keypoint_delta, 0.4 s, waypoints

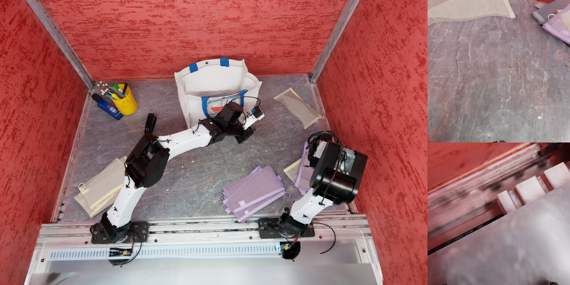R 459 920 300, 51 83 -23, -42 0 -91, 68. L 155 817 491, 75 58 32, 40 -1 -92, 2. Camera 934, -1 88 47, 100 1 0

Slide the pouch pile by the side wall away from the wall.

R445511520476509530514507527 L500502500498501504502501496
